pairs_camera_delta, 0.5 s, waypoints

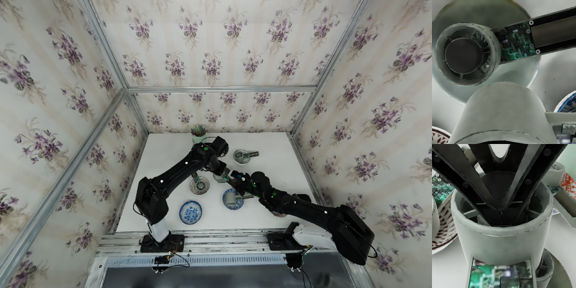R 78 181 804, -72 -19 67, 52 -78 34, 36. L 12 138 806, 23 44 87, 83 37 -41, 31. Camera 896, 1 -65 -76

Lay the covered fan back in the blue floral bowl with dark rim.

R: position x=+1 y=+1 z=+2 rotation rx=-0.3 ry=+0.7 rz=+0.0 grip=-36 | L: position x=-5 y=-9 z=-13 rotation rx=+0.0 ry=+0.3 rz=+0.3 grip=+15
